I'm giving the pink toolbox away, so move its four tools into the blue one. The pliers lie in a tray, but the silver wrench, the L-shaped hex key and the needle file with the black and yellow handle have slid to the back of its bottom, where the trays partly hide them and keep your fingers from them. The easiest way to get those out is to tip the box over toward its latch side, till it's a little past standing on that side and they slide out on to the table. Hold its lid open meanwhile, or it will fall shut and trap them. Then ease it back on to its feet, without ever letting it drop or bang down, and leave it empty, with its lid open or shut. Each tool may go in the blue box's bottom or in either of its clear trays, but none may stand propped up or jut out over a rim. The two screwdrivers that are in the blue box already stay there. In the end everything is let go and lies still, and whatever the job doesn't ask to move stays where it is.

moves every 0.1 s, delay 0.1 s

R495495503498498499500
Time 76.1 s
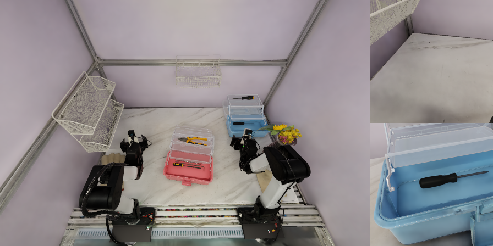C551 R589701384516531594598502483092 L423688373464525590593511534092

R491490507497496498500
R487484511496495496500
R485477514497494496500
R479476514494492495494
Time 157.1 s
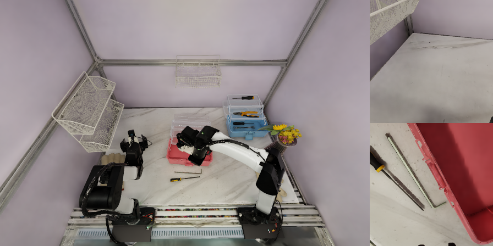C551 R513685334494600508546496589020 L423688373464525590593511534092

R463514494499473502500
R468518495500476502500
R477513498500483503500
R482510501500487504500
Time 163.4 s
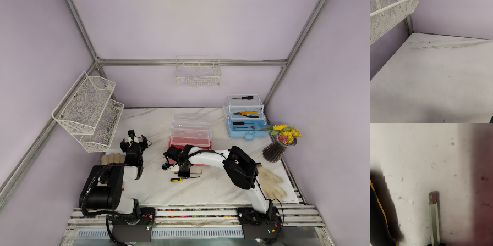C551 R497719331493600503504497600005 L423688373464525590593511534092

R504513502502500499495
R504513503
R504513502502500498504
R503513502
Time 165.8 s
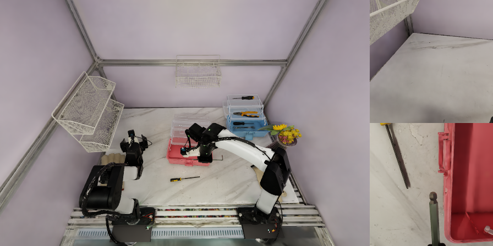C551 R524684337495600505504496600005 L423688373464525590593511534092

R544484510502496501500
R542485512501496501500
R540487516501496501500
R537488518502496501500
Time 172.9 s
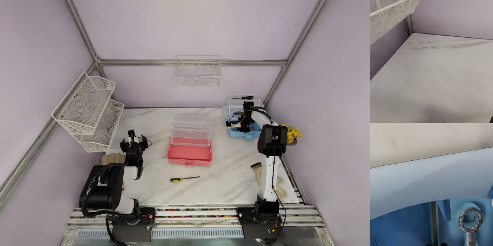C551 R594717406493598517507483598012 L423688373464525590593511534092

R504497498501500497500
R504496498501500497500
R504496499500500497500
R503497499
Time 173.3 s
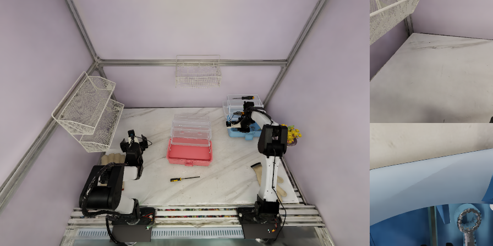C551 R594717406493598519507482598016 L423688373464525590593511534092

R503497499
R503497499
R502498499
R502498499
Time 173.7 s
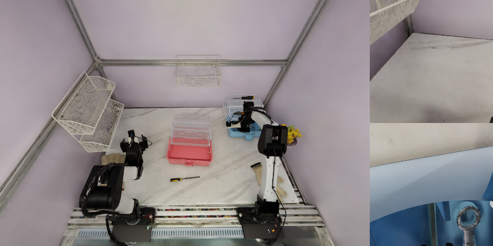C551 R594716406495598519507482598016 L423688373464525590593511534092

hold
hold
hold
hold
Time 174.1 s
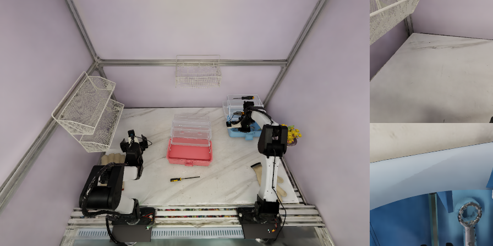C551 R595716405497598518506482598016 L423688373464525590593511534092

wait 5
R499493501
R498485501502501501500
R497472501
R496461501504500501500
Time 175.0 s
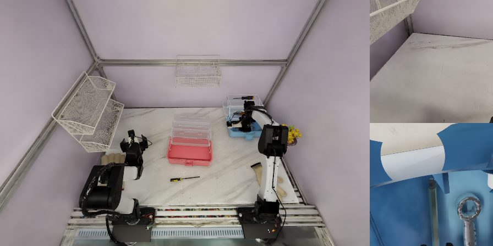C551 R596715405497599517507483598016 L423688373464525590593511534092

R495448502505500501500
R495442501506500500500
R495443500505500501500
R494447497503500501500
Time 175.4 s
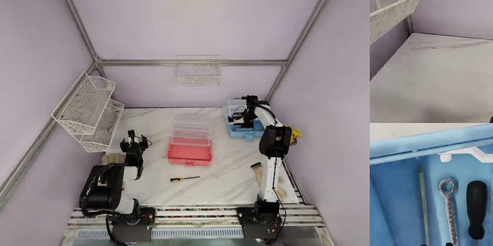C551 R596702406497598521506479598016 L423688373464525590593511534092

R491452492502500501500
R488455487
R482465476499499501500
R477470470498499501500
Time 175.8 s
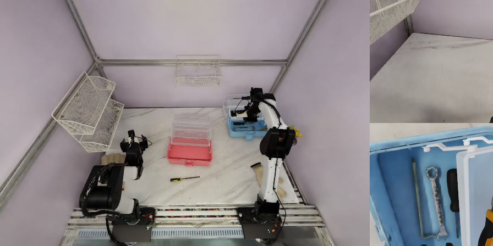C551 R596687405497597524506476597016 L423688373464525590593511534092

R470479464497498501500
R468488463497498501500
R469497463497499501500
R471501465497500501500
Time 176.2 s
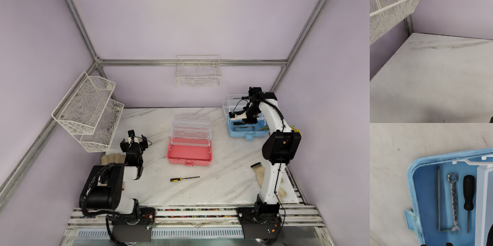C551 R588681393497598520503480598016 L423688373464525590593511534092

R471500468499500501500
R471498470500500501500
R470498469500500501500
R470497469500500501500
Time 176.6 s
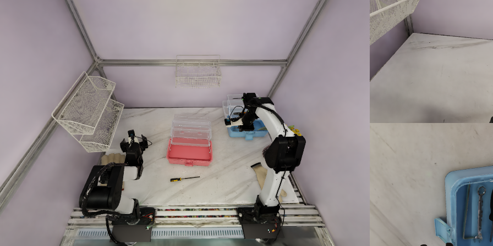C551 R580681381497599515501485599016 L423688373464525590593511534092

R470499468499500501500
R471500467499500501500
R471501466498500502500
R472501466498500502500
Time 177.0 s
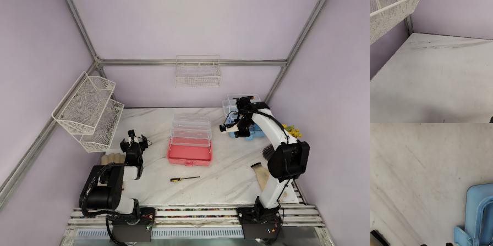C551 R572680370497599512498488599016 L423688373464525590593511534092

R471500465498500502500
R471501463497501501500
R471502462496501501500
R472503461496501501500
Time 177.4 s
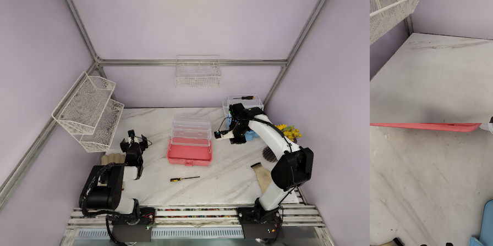C551 R563680359496599509496490599016 L423688373464525590593511534092

R472504462495501501500
R471505462495501501500
R469506464496501501500
R467508464495502501500
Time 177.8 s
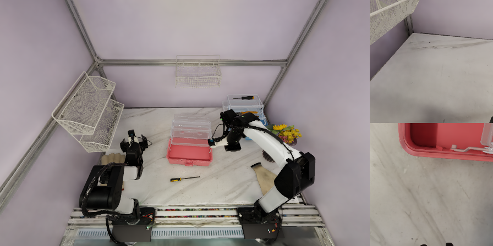C551 R555680349496600506493493600016 L423688373464525590593511534092

R465509466496502501500
R464511469496502501500
R463513471496503502500
R461514475497503502500
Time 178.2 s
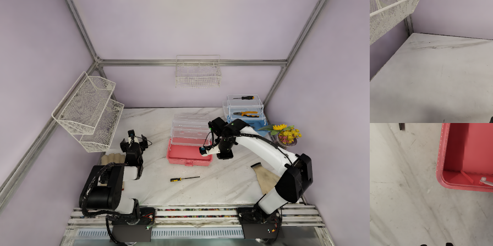C551 R543682338496600503490497599016 L423688373464525590593511534092

R458518479497503502506
R456522481497503502506
R454525486497503502506
R452523489498503503500
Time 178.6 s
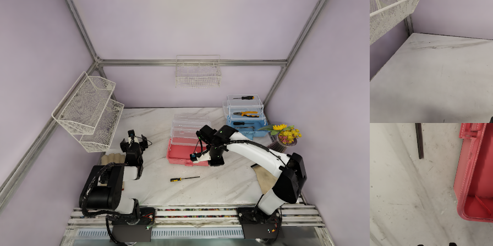C551 R532685331497600501489498599022 L423688373464525590593511534092

R450521491498502504500
R449520492499502505500
R448520492499502505505
R449521491499502504505
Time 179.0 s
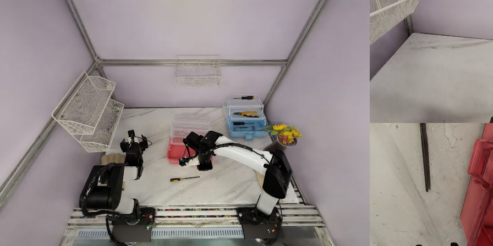C551 R519691328496600500488499599025 L423688373464525590593511534092

R449522491499501504505
R452521491498501504500
R463517492498502503500
R468515493498502503500
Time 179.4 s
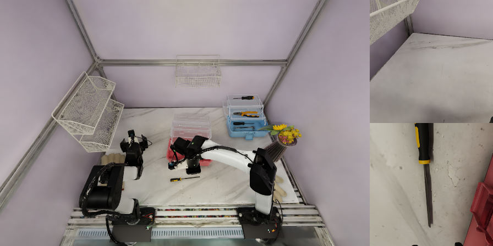C551 R506696326495600501487499599030 L423688373464525590593511534092

R472513492498502503500
R472514492498501503500
R474514492498500502500
R478513492
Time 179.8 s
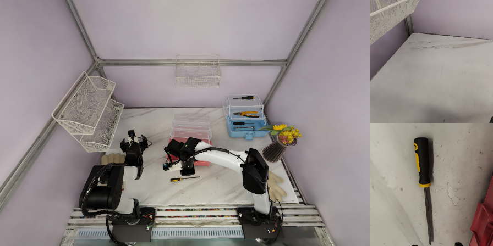C551 R500698325494600501488498599030 L423688373464525590593511534092

R481512493
R483512493
R483512493
R483513492
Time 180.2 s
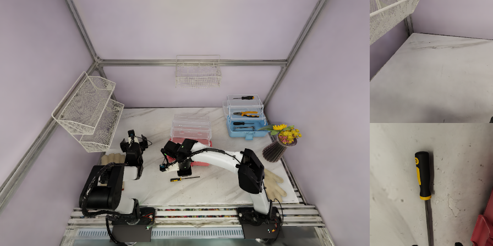C551 R496699325494600501488498599030 L423688373464525590593511534092

R483513492
R486511492
R488510493
R490509494
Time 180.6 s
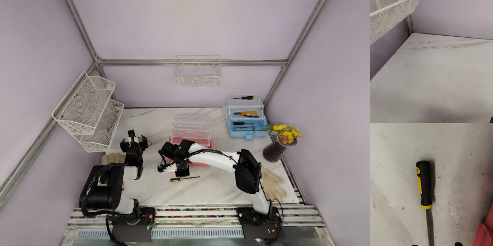C551 R494700324494600501488498599030 L423688373464525590593511534092

R491509494
R491509494
R491510493
R492509494
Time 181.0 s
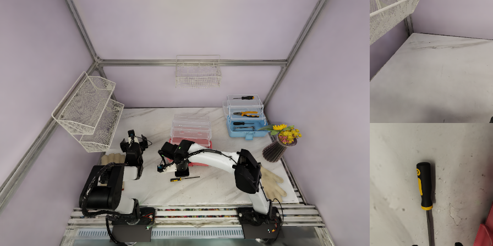C551 R494701324494600500488499599030 L423688373464525590593511534092

R494505496
R496501499
hold
hold
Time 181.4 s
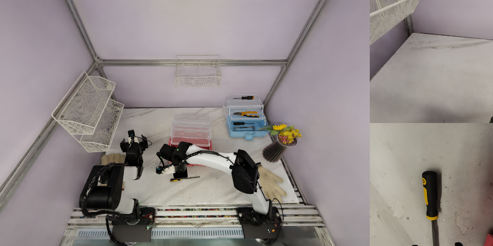C551 R492703323493600499488500599030 L423688373464525590593511534092

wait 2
R501505500
R501511500
R501520499500499500500
R504528498
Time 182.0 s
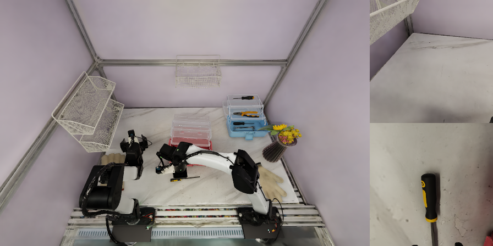C551 R491703323491600500488499599030 L423688373464525590593511534092

R505532497
R503532497
R502523498
R501521498500498500500
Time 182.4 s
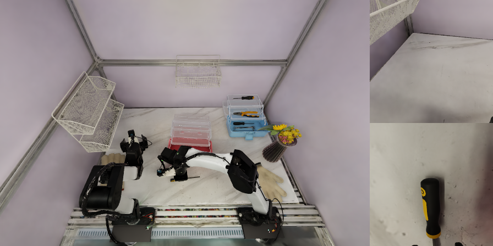C551 R492711322492600499488500599030 L423688373464525590593511534092

R502518498
R503519497
R504519497
R504515497499498498500
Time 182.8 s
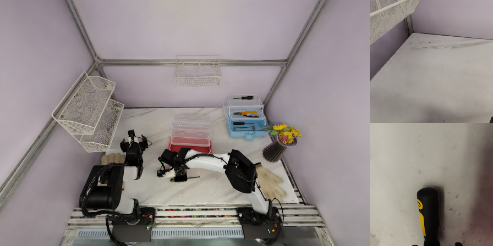C551 R491715323491600500488499599030 L423688373464525590593511534092

R505514496499498498500
R505514496499498498500
R506515496499497498500
R506516496499497498500
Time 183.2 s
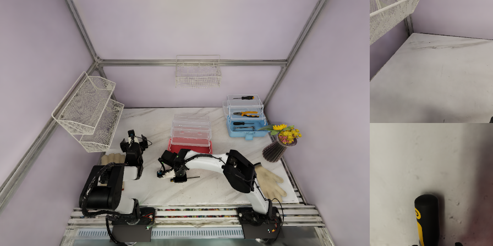C551 R491717323490600500488499599030 L423688373464525590593511534092

R507514495499497497500
R507511496499498497500
R506509496499498498500
R506507496499498498500
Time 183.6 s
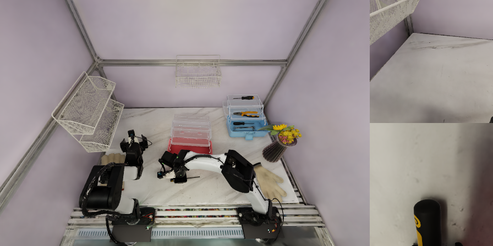C551 R491719323491600499488500599030 L423688373464525590593511534092

R507507496499498498500
R507507496499498497500
R507507496499498497500
R507507496499498497500
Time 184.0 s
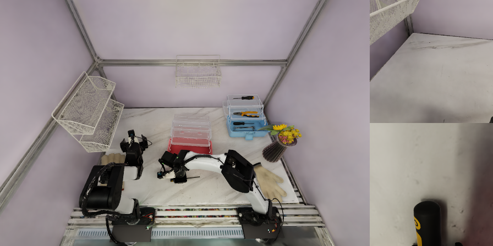C551 R490719323490600499487499599030 L423688373464525590593511534092

R507507496
R507506496
R506506497
R506506497
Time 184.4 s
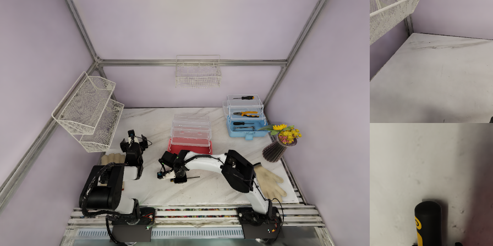C551 R490719323490599499486499599030 L423688373464525590593511534092

R506506497
R506506497
R506506497
R506506497
R506506497
R506506497
R506506497
R506506497499500498494
R506506497499500498494
R506506498500500497488
R506506499500500497488
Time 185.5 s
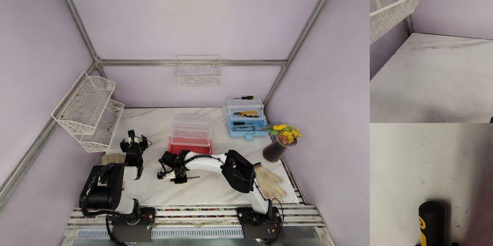C551 R490719322490599498486500599023 L423688373464525590593511534092

R506506499501500497488
R506506500501501497491
R505506500500501497492
R505506500500501497495
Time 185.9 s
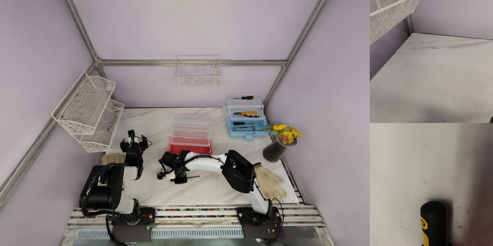C551 R490719322489599498485500599014 L423688373464525590593511534092

R505506500500501497495
R505498499500501497504
R505491499
R506477498
R506463498
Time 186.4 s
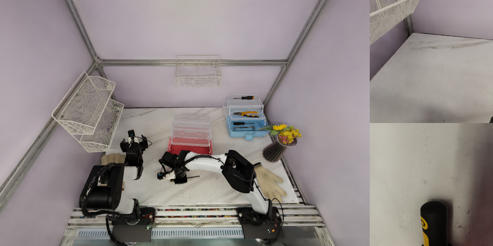C551 R491719322490600498485500599014 L423688373464525590593511534092

R503449499
R498437501
R496430502503501504500
R499426501503501504500
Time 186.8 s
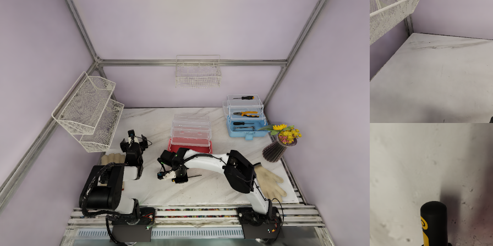C551 R493712320496600496485503599014 L423688373464525590593511534092

R506425502503502505500
R512427504503502504500
R525436508503503503500
R532443512503504503500
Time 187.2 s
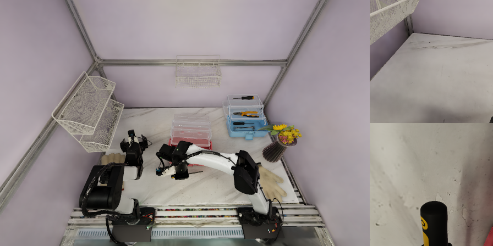C551 R494698320496600497484503599014 L423688373464525590593511534092

R541454517504504503500
R545463519504504503500
R546470518504503503500
R543473518505503504500
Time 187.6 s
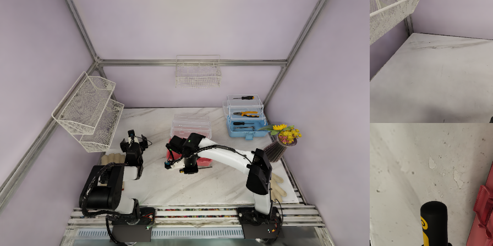C551 R506689324496600497489502599014 L423688373464525590593511534092

R541474518505502504500
R539473519506502505500
R538473521506502506500
R539474521507502505500
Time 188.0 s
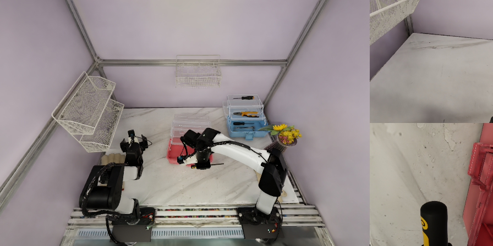C551 R520687328497600497493502600014 L423688373464525590593511534092

R538475523507501505500
R537476525507501505500
R536478528508501504500
R536479529508500504500
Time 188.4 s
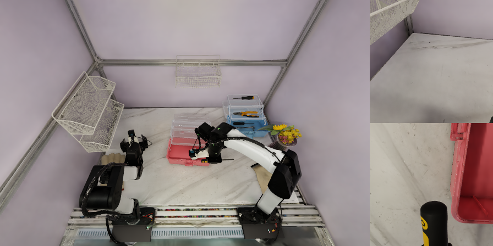C551 R532685334496600499497501600014 L423688373464525590593511534092

R533480531508499503500
R531479534509499503500
R527480538510499503500
R524479542511498504500
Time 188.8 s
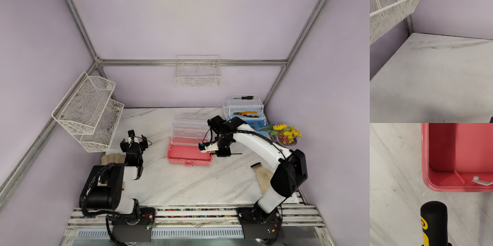C551 R545684344496600501500499600014 L423688373464525590593511534092

R519479547511498504500
R517482550511498503500
R513486551510498502500
R512486550510498502500
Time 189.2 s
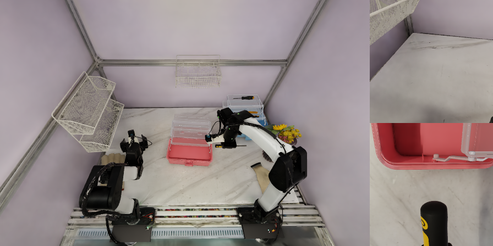C551 R553682356495600507501493600014 L423688373464525590593511534092

R512485551511498502500
R512484552511498502500
R512484552511498501500
R512484553511498501500
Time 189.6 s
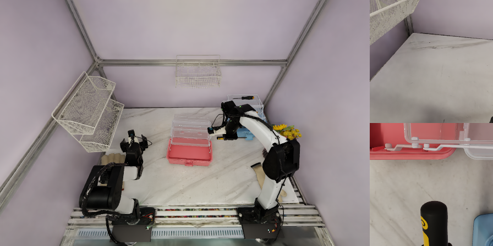C551 R557683370494599511500489599014 L423688373464525590593511534092

R514485551511499501500
R516485550511499501500
R520486548510499501500
R522487547510499501500
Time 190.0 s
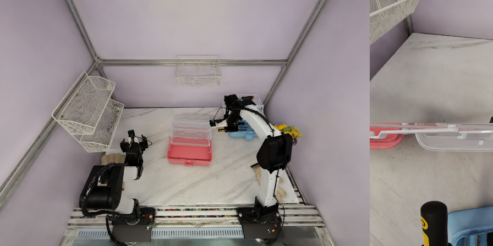C551 R561684384494598516499484599014 L423688373464525590593511534092

R527490542509499501500
R530492537508499501500
R534493533508499502500
R535494531508498502500
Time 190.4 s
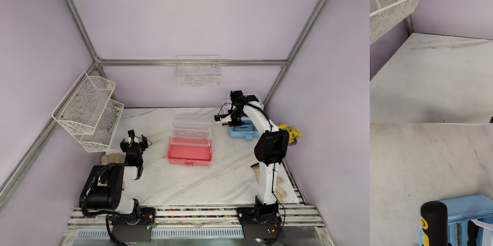C551 R571686396495598520499480598014 L423688373464525590593511534092

R537494528508498502500
R534493526508498502500
R524491521508498502500
R519489519508498502500
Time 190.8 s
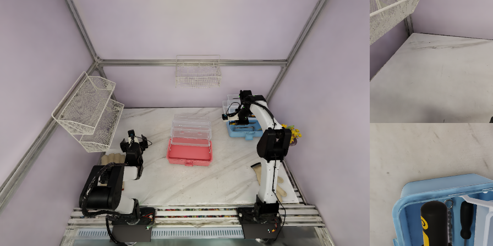C551 R583690401495598521500479598014 L423688373464525590593511534092

R516488517507498502500
R516488517507498502500
R515488516507499502500
R514488514507500502500
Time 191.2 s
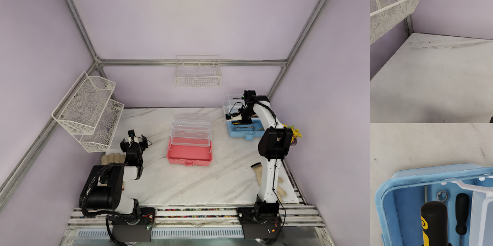C551 R587692404494597522498478597014 L423688373464525590593511534092

R511486514507500502500
R509486514506499502500
R509487513506500502500
R510487512506500501500
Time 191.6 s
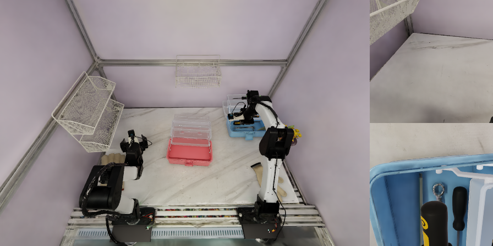C551 R591693406494597524498476597014 L423688373464525590593511534092

R511487510505500501500
R508486510505500501500
R505486509505500502500
R503485507505500502500
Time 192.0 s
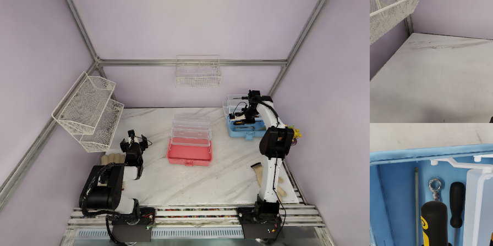C551 R594694407494597524497476597014 L423688373464525590593511534092

R502484507505501502500
R503484507505501501500
R503484507505501501500
R503485506504501501500
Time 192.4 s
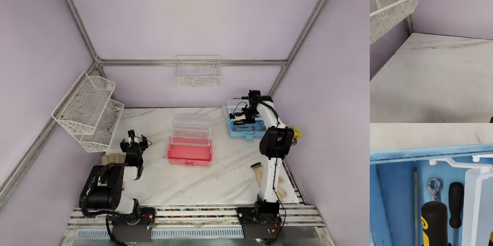C551 R594693407493597525497475597014 L423688373464525590593511534092

R502489504503501501500
R500493501
R499498499
R499498499
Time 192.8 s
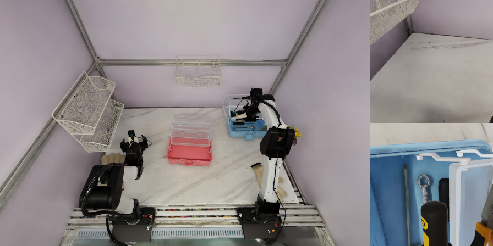C551 R595690409493596528498472596014 L423688373464525590593511534092

R499499499
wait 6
R501503500
R501508500
R502518500
R502525502
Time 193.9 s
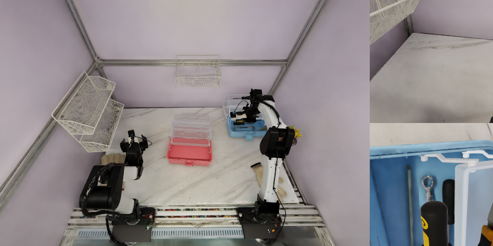C551 R594693408493596526498474596014 L423688373464525590593511534092

R503528504503500500500
R504526508506500500500
R504513510507500499500
R504508512508500499500
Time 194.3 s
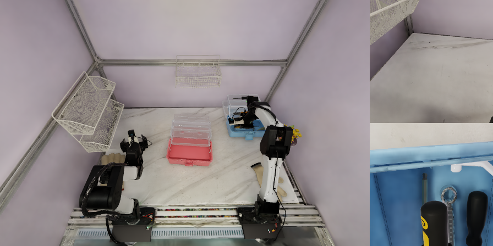C551 R594706406492597522498478598014 L423688373464525590593511534092

R504505513508500499500
R503506510506499499500
R503507508504500499500
R503507508504499500500
